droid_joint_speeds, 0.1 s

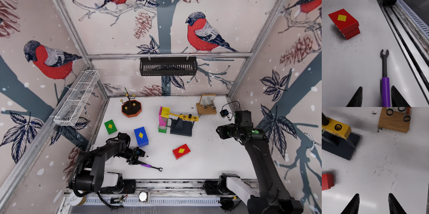R joints -5 59 61 -59 -9 -17, 262 -299 219, 56 12 -82, 24 -97 2, 40. L joints -5 79 27 -45 57 100, 138 151 64, -13 -82 -56, -98 19 -5, 38. Camera -121 34 899, 64 2 -77, 1 -100 -2

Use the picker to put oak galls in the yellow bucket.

[0.01, 0.01, 0.00, 0.00, 0.02, 0.00, 0.56, 0.08, 0.26, 0.09, -0.07, 0.01, 0.13, 0.58]
